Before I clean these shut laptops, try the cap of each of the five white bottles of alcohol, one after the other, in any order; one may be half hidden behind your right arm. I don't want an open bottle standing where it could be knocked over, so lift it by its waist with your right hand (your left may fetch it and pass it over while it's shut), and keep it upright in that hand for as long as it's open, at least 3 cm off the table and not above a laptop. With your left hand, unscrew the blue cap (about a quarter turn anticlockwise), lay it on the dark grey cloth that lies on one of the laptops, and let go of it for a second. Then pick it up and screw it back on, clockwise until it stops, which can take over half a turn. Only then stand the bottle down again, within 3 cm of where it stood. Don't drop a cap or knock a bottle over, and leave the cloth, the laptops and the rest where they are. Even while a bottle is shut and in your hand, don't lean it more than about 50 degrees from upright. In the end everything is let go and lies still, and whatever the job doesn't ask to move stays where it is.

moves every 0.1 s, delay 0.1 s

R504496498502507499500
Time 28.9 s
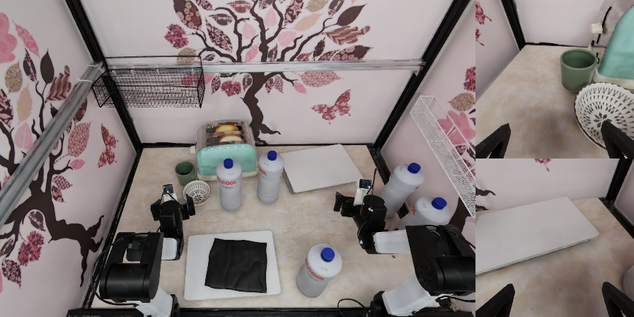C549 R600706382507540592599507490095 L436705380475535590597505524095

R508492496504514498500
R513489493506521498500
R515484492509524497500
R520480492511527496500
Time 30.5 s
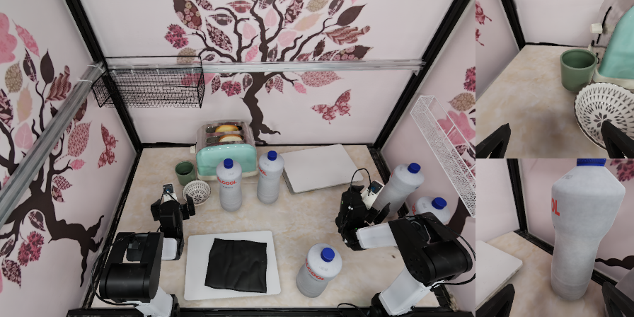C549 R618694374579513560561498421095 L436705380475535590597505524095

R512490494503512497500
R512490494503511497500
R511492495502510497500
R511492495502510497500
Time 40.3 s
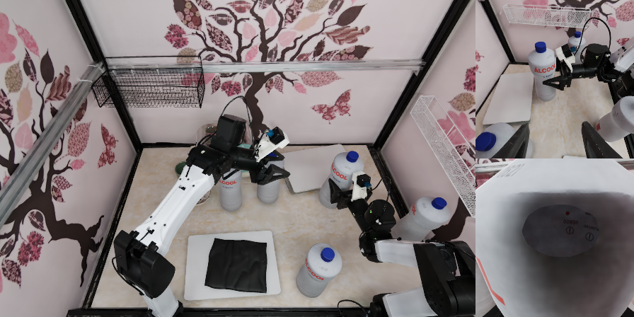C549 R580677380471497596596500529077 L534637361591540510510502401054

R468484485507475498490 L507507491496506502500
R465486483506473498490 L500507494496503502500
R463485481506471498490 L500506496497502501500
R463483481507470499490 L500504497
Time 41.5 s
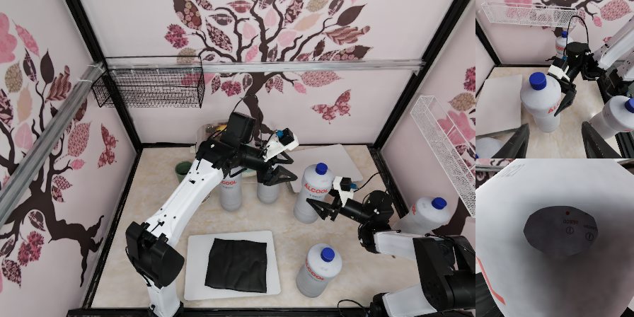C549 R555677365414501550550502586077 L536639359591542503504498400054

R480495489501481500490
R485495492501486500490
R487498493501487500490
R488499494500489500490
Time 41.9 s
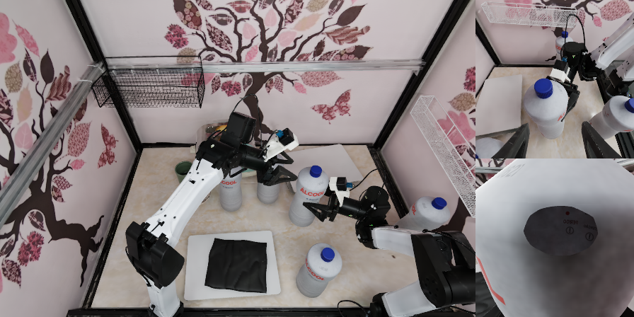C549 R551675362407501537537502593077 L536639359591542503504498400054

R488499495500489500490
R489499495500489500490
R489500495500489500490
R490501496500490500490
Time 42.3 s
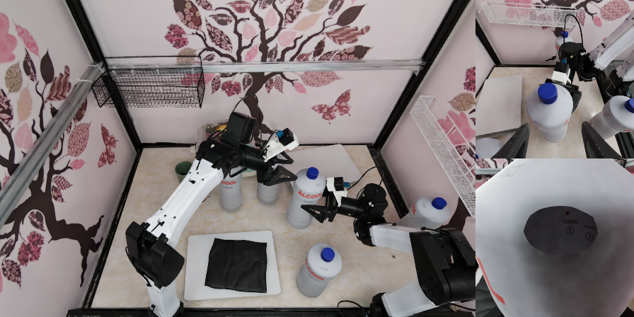C549 R548675360404501528528502596077 L536639359591542503504499400054

R491501497500492500490
R494501499500494500490
R496501501500496500490
R497501502
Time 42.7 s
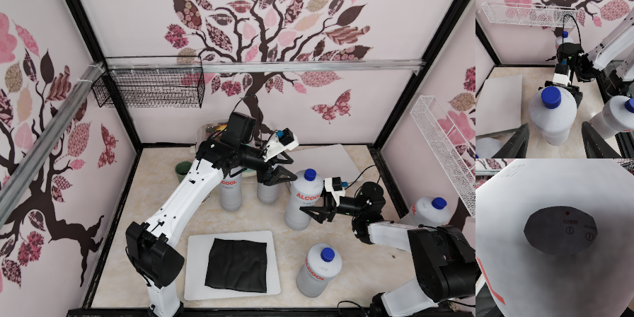C549 R546674358403501523523502597077 L536639359591542503504499400054

R497502503
R497502503
R498502503
hold
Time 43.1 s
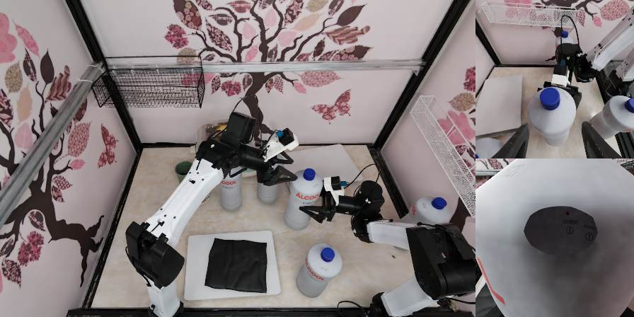C549 R546675359402501521521503598077 L536639359591542503504499400054

hold
hold
hold
L512505502
L521509503
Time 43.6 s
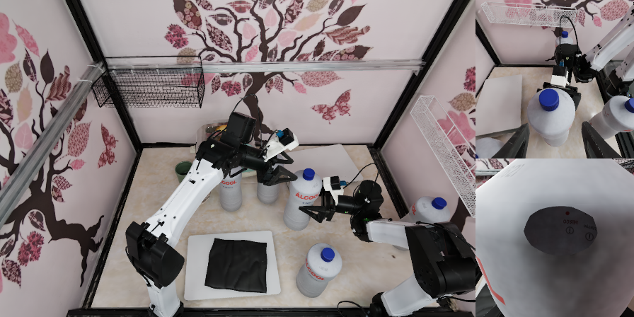C549 R546675359402501521521503598077 L536638359591542503504499400054

L526512505
L525516508
L521515511499496502500
L517512512499496501500
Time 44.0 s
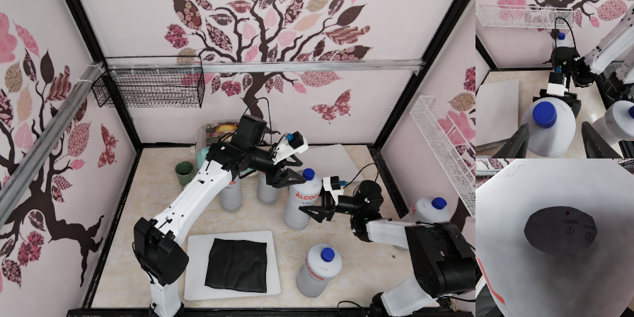C549 R546675359402501521521503598077 L543642358591541500501499400054

L515509510500496501500
L510505509500496501500
L508504508500496501500
L509504508500497501500
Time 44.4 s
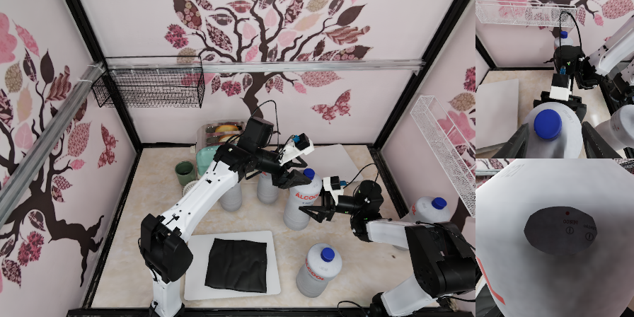C549 R546675359402501521521503598077 L546644359591542501502499400054

L510504508
L512505507
L511503507
L508500506501497500500
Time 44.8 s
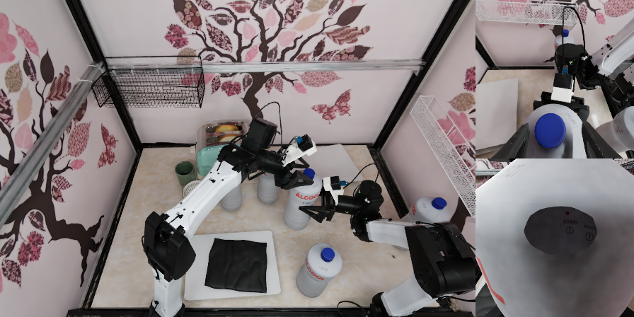C549 R546675359402501521521503598077 L549646360590543501501498400054

L505498507501497499500
L504497507501497500500
L503498506500497500500
L503499506500497500500
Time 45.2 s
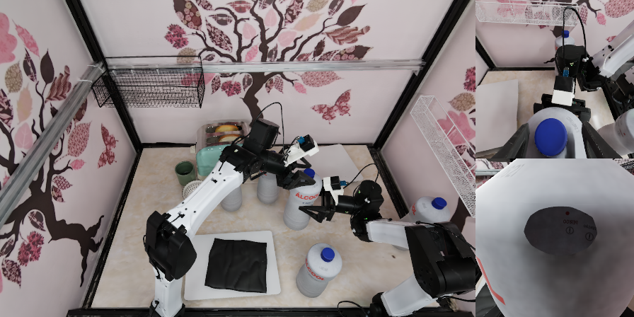C549 R546675359402501521521503598077 L549645360591542501502499400054

L502500505500497500500
L502500504
L502500503
L502500502
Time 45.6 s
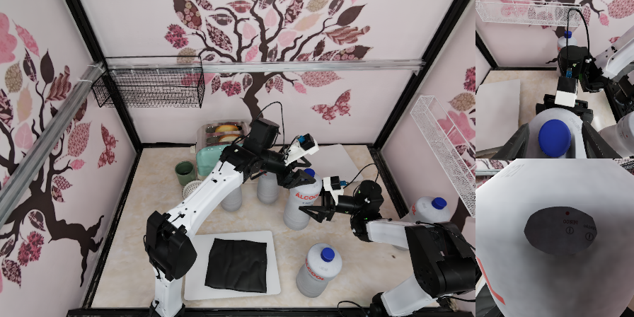C549 R546675359402501521521503598077 L550645361591542503504499400054

hold
hold
hold
hold
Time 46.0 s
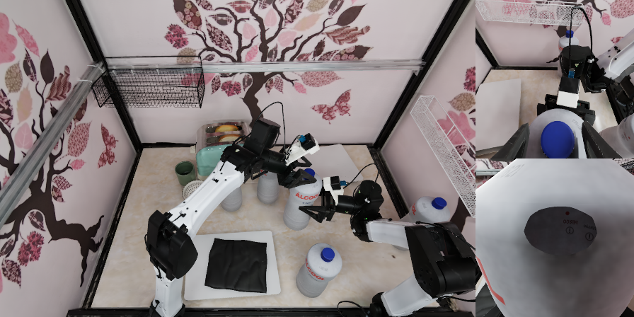C549 R546675359402501521521503598077 L550646361591542504505499400054

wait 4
L499499499500500500460
L500499499500500500460
L500499499500500500465
L499499500500500500470
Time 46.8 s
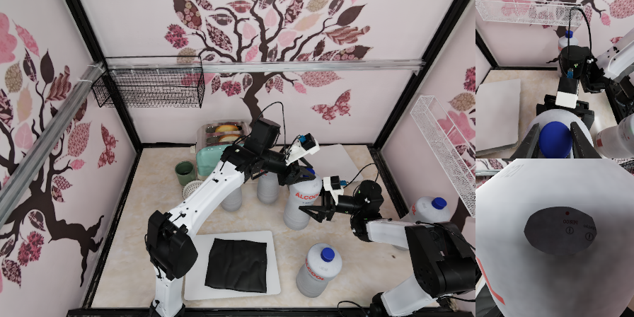C549 R546675359402501521521503598077 L550646361591542503504499400031

L499499500500500500470
L499499500500500500470
R500500499500503500490 L499500500500492500490
R500500500500507500490 L500500501500484500490
R500500500500510500490 L499500501500476500490
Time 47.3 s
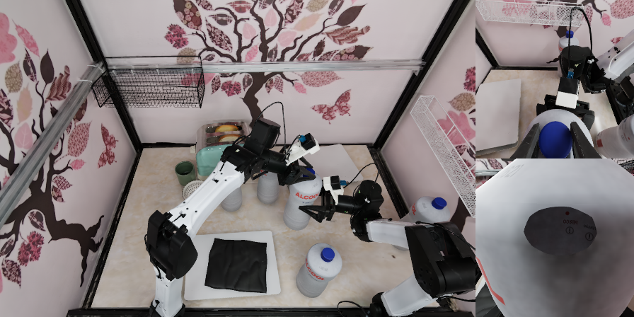C549 R546675359402501522522503598077 L550646361590542507509499400031

R500499499500512500490 L499500502500472500490
R501498500500514500490 L500498503500471500490
R502498502500515500490 L500498504500470499490
R502500502500515500490 L500500505500470499490
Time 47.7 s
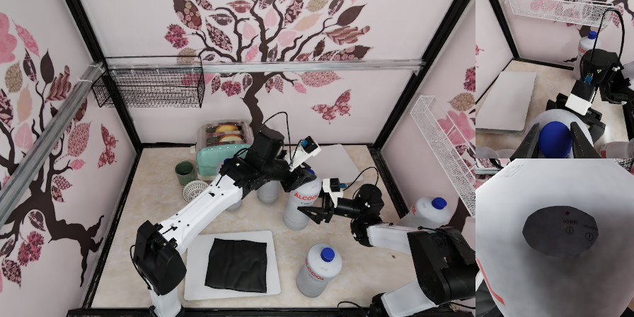C549 R546675359405501531531502595077 L550645362584544532535501406031

R501501500499514500490 L499501504500470499490
R501501499499513500490 L498501503500471499490
R501500499499513500490 L498500501500471498490
R501499499500513500490 L497499500500472497490
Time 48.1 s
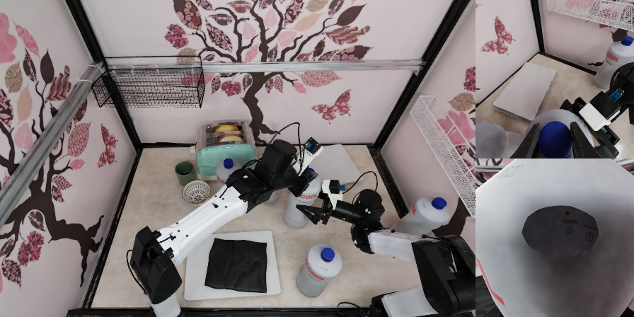C549 R546675360410502544544502590077 L550646363570545556561503421031

R501500498500513500490 L497498499500472497490
R501500498500513500490 L497498498500472497490
R502501498500513500490 L498497499499472498490
R503501500499513500490 L499497500499472498490
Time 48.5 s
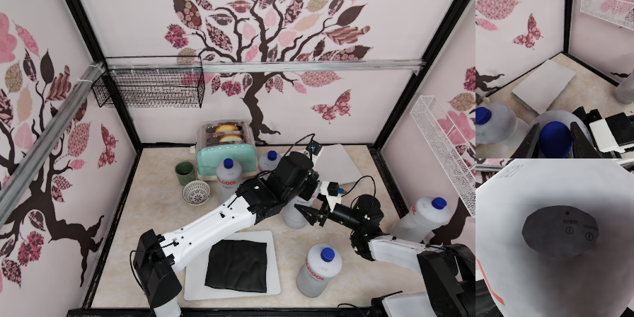C549 R545675360415501553553502585077 L549644363552543574581504441031

R504503500499513500490 L500499501499472498490
R504505499498513500490 L498502500499471498490
R503505498498513500490 L498503498499472499490
R503505497498509500490 L498499498499480499490
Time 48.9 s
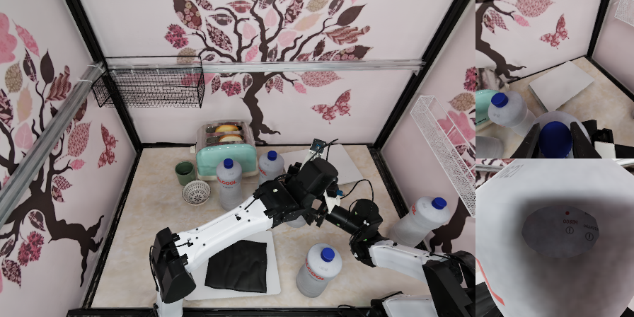C549 R546674361423502564564502577077 L549643364529542586594504467031

R503504497499505500490 L498497496499488499490
R503499497501503500490 L496502496499494501490
R505494498503503501490 L491504501499495504490
R505492498504503501490 L492503503499496505490
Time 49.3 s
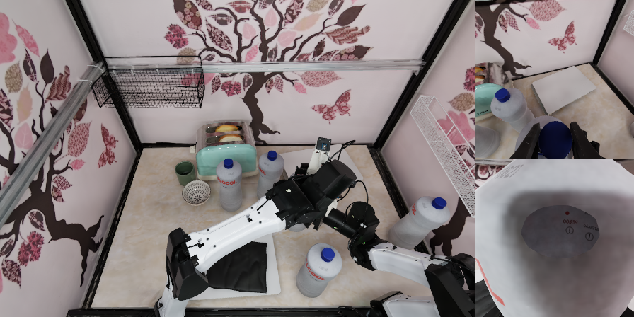C549 R545678361425506565566504575077 L551639362526541588596499472031

R503491498505502502490 L493500503499496504490
R501491498504501501490 L494500503499496504490
R500492499504500501490 L493504503499496505490
R500492499503500501490 L494509503499497506490
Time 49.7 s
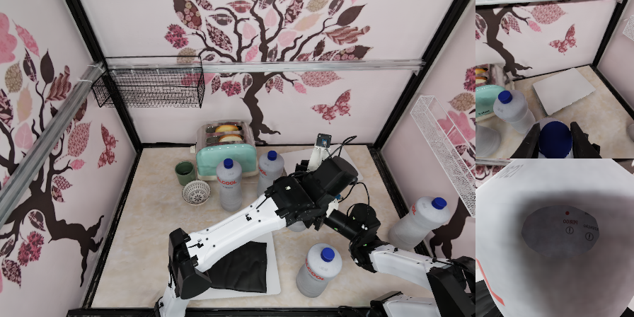C549 R546677360426505567567503574077 L551635362526540588596497473031

R500494500503500501490 L494512503499497506490
R500496500 L494512503499497506490
L495511503499497505490
L495511503499497505490
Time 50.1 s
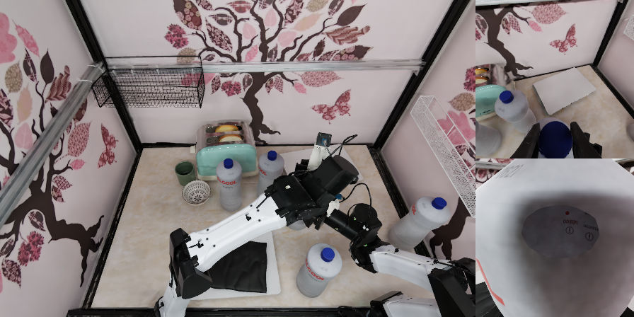C549 R546675360426502567567502574077 L550636362525541588596499473031

L496509503500498504490
R500502500 L497506502500498503490
R500503500 L498503501
R500502500 L498503501
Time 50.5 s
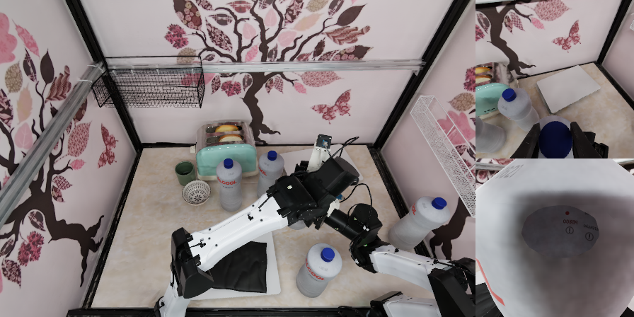C549 R546675360426502567567502574077 L549638363522542588597502475031

L500503500
L500502500
L500502500
L501502500
L501502500
L500502500
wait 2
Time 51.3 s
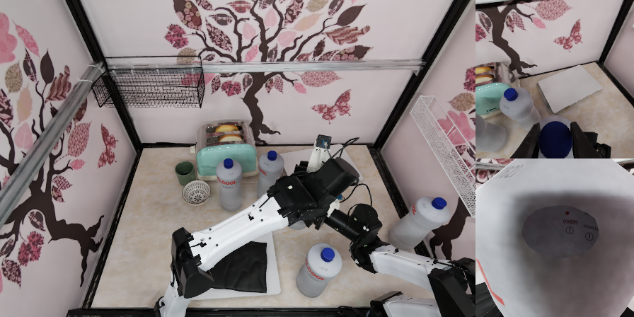C549 R546675360426502567567502574077 L549638363521542588597503476031

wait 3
L498496491
L496494484
L494492482
L492490480
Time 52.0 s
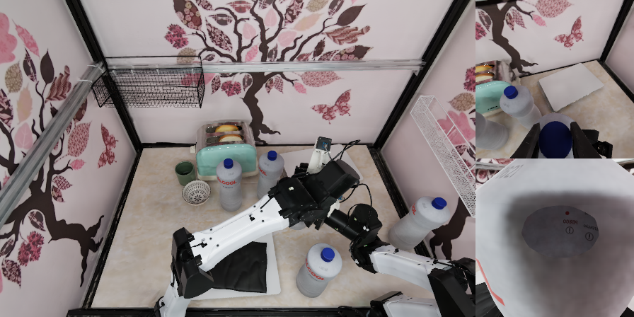C549 R546675360426502567567502574077 L550641361520544588597505475031

L489486481501500497490
L487485482501499497490
L488485484501499497490
L490485485502499497490
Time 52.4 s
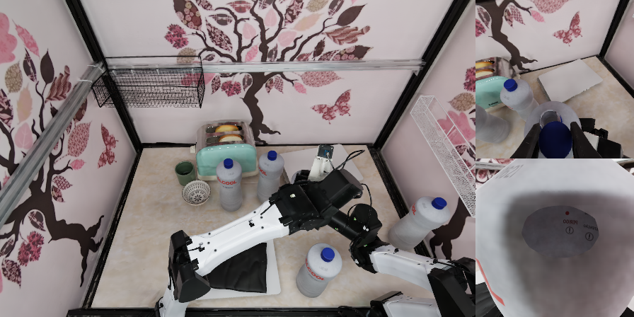C549 R546675360426502567567502574077 L549641356520544587597505475031

L489486486502499497490
L489485487502499496490
L489483488502499496490
L490482491502499496490
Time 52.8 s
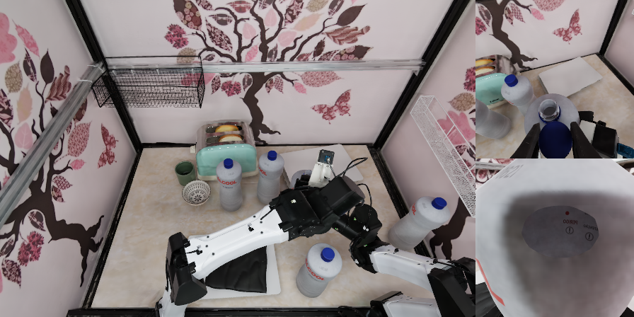C549 R546675360426502567567502574077 L548642353520544587597506475031

L491483493502499496490
L491484495501499496490
L491484495501500496490
L491483495501500496490
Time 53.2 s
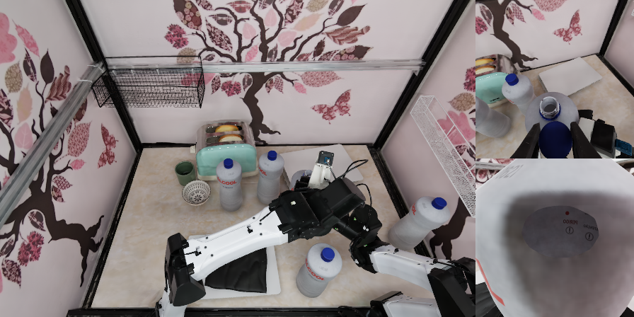C549 R546675360426502567567502574077 L548642353520544588597505476031

L492483495502500496490
L493485496502500497490
L496490497
L500498499
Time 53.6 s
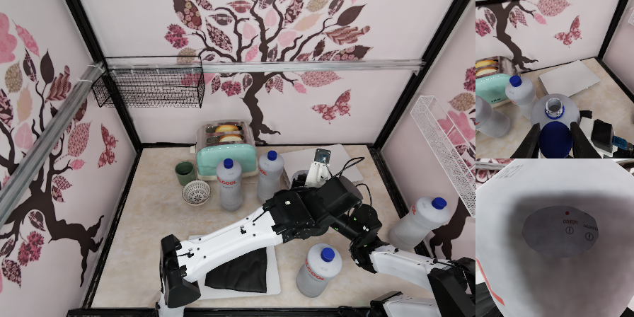C549 R546675360426502567567502574077 L546637351521542588597502476031

L502503500
L502503501
L502503501
L502503501
L502503501
L502503501
L502503501
L502503501
L502503501
L493514495
L485525490499499500490
L479527486
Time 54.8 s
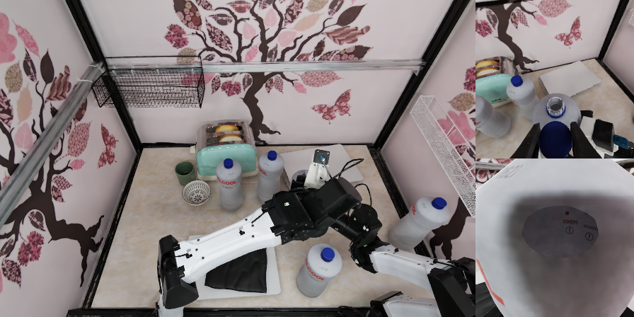C549 R546675360426502567567502574077 L544644350518544588597507476031

L476514484501499494490
L474505485503498490490
L472507485503498490490
L481502490503498491490
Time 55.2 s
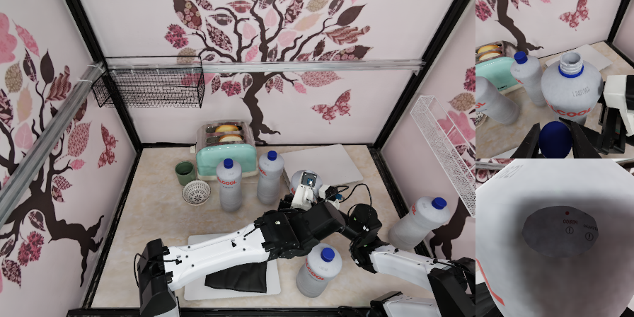C549 R546675360426502567567502574077 L536655345517546587597509476031

L483507491502498491490
L482511491502498491490
L476520488502499493490
L481510491502499493490
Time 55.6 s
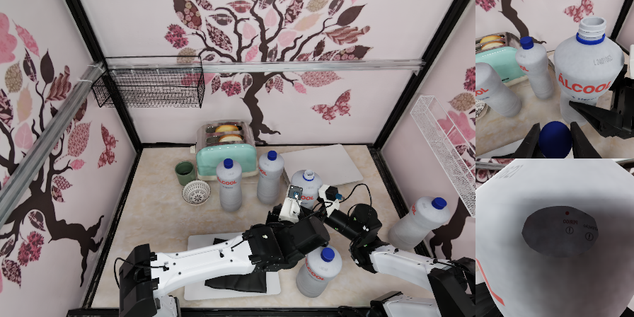C549 R546675360426502567567502574077 L529664342517545588597509477031

L483509492502499492490
L484511492502499491490
L478521490502499493490
L484514492502499493490
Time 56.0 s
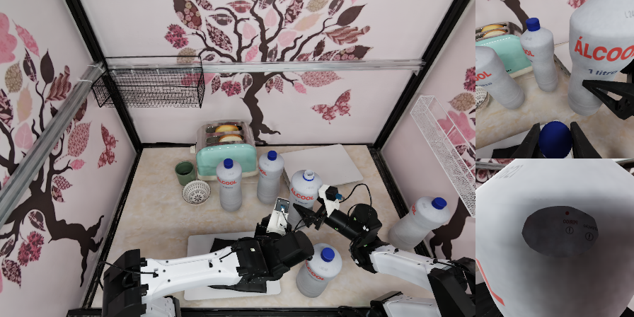C549 R546675360426502567567502574077 L522673338517545588597508477031

L485513493502498493490
L485515492502498492490
L480523490502499493490
L484516493501499494490
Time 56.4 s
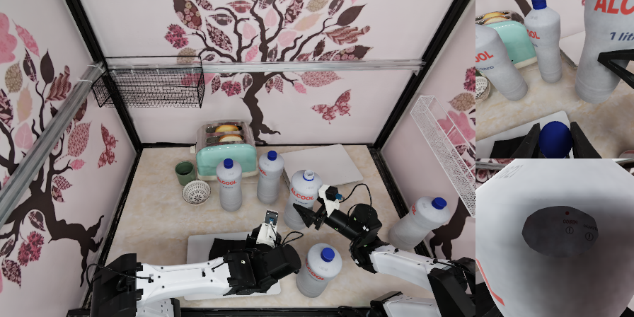C549 R546675360426502567567502574077 L516682335517544588597508477031

L486515494502499493490
L487516494502499492490
L482525491502499493490
L487518494501499494490
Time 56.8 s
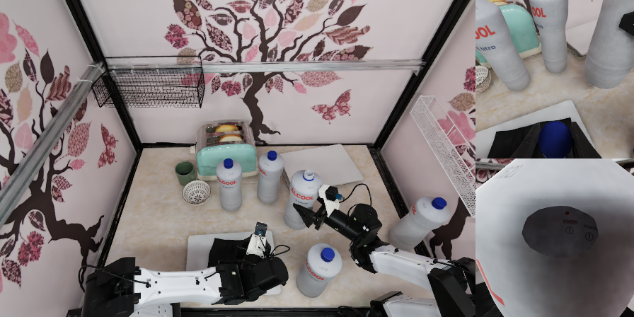C549 R546675360426502567567502574077 L510692333517544588597508477031

L489517495501499493490
L489518495502499492490
L484527492502499493490
L488519494501499493490
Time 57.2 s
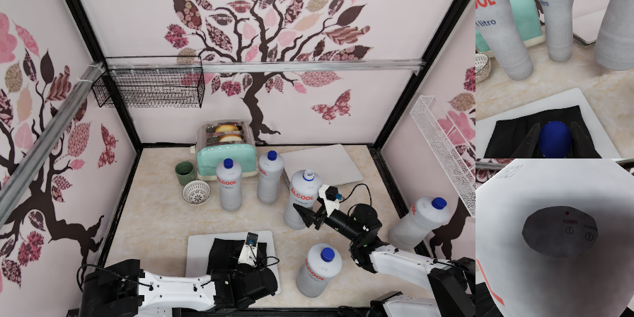C549 R546675360426502567567502574077 L504702330518544588597508476031

L491517495501498492490
L493517497501498492490
L491522496501499495490
L494515497501499496490
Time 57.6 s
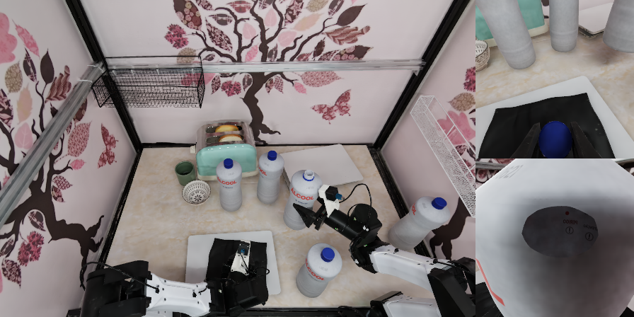C549 R546675360426502567567502574077 L501709328519543588597506477031

L498510498501499495490
L501507499501499494490
L498510499501499496490
L497510499501499496490
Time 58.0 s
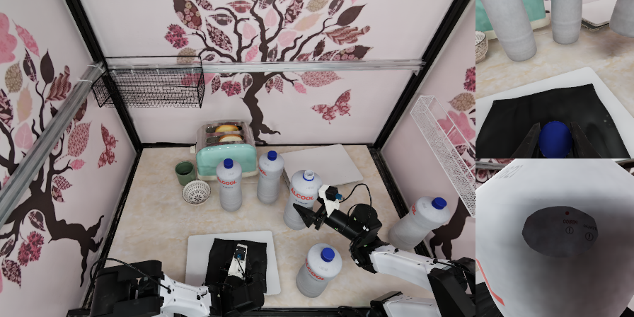C549 R546675360426502567567502574077 L499715327519543588597505477031

L499505500501499496490
L501504500501499496490
L501504501501499496490
L500506500
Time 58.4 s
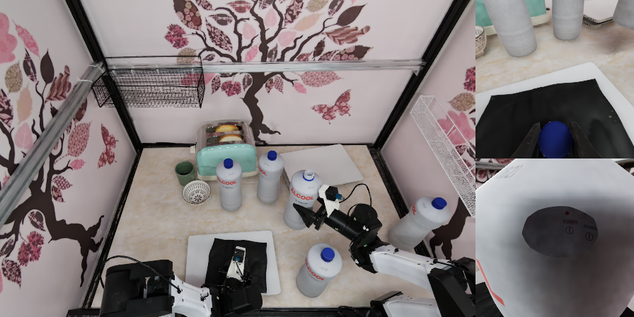C549 R546675360426502567567502574077 L498717327520542588597504477031

L499507500
L500504500
hold
hold
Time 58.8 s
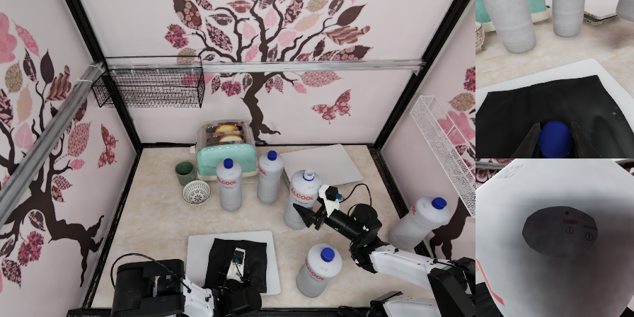C549 R546675360426502567567502574077 L498720327520542589597504477031

hold
hold
hold
hold
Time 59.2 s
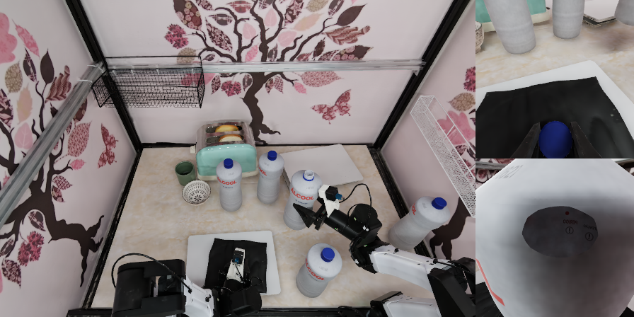C549 R546675360426502567567502574077 L498719327520541589597502477031

hold
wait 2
L500502500
L500503500
L500504500
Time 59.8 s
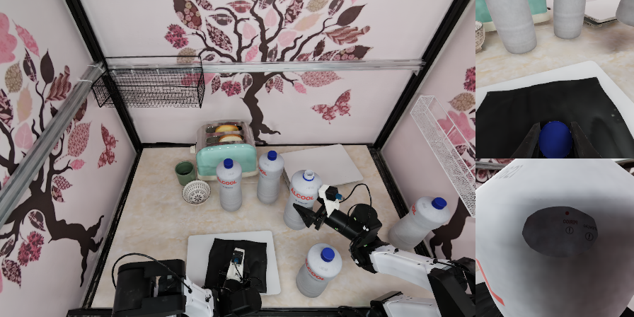C549 R546675360426502567567502574077 L498720327520541589597502478031

L501503500
L501502500
hold
hold
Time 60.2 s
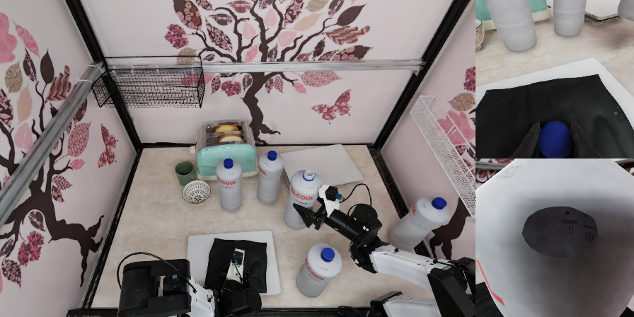C549 R546675360426502567567502574077 L498721327519542589597502477031

hold
hold
L501500500500500500520
L500500500500500501520
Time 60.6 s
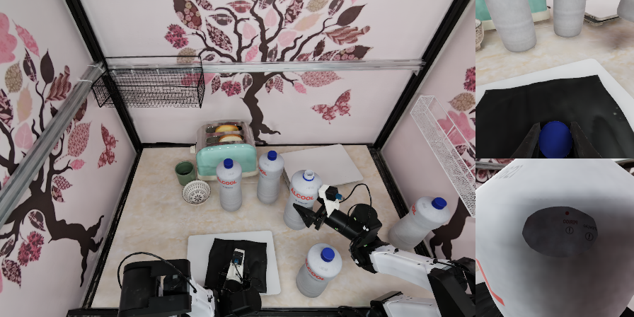C549 R546675360426502567567502574077 L498721327520541589597502477031

L500500500500500501518
hold
hold
hold
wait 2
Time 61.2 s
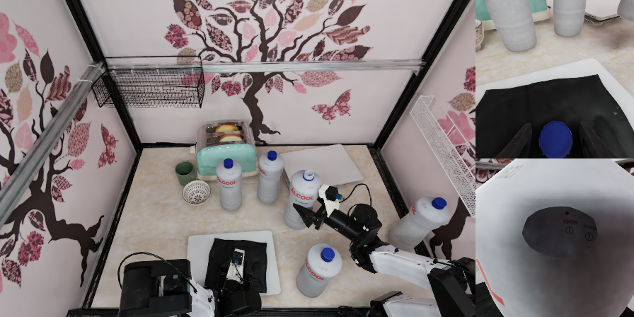C549 R546675360426502567567502574077 L498721327519541589597503478050

hold
L502499500
L502499500
L502498501
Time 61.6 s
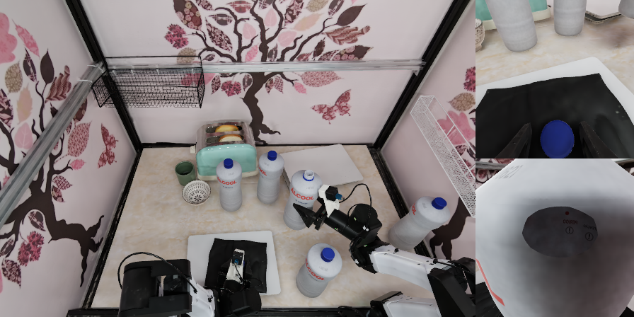C549 R546675360426502567567502574077 L498721327519542589597503477050

L502498501
hold
hold
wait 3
L500500500500500499460
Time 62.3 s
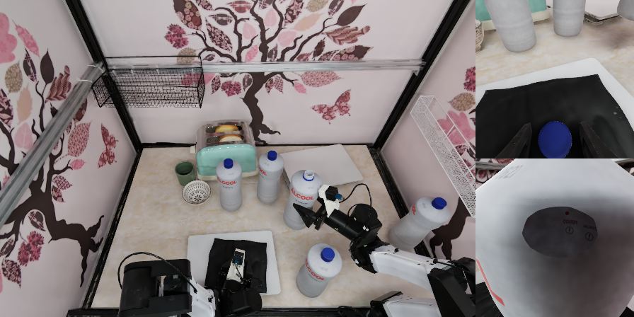C549 R546675360426502567567502574077 L498721327519542589597503477050

L500500500500500499460
L500500500500500499469
L501500500499500499470
L501500499499500499470
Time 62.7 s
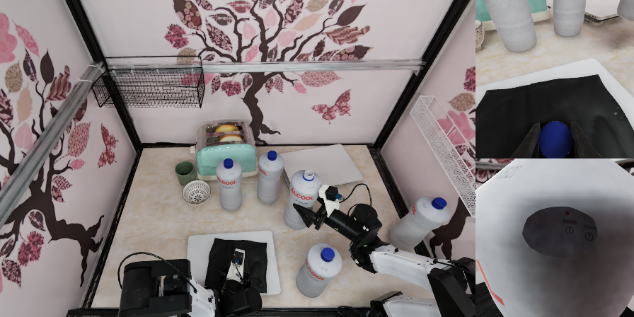C549 R546675360426502567567502574077 L498721327519541589597503478031

L501496499
L501491499
L504476502
L506465504
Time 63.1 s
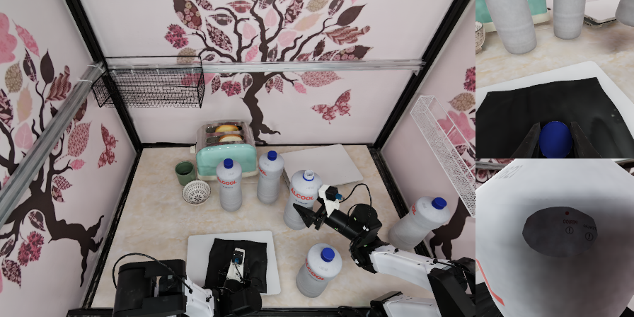C549 R546675360426502567567502574077 L499717327520541589597500478031

L513454509
L516452513499500506490
L518454516498501510490
L520456516497501511490
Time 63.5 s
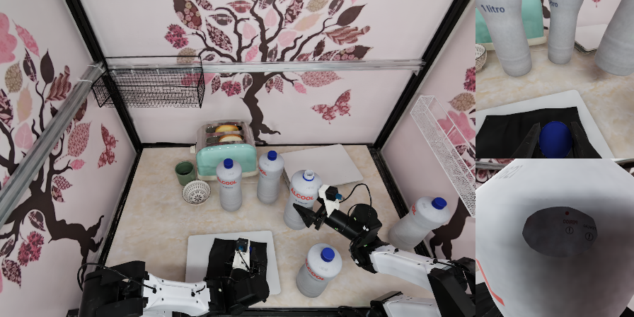C549 R546675360426502567567502574077 L507697332521537590598494480031

L520455517497502511490
L522453517497502510490
L522454518496503510490
L523457518496503510490
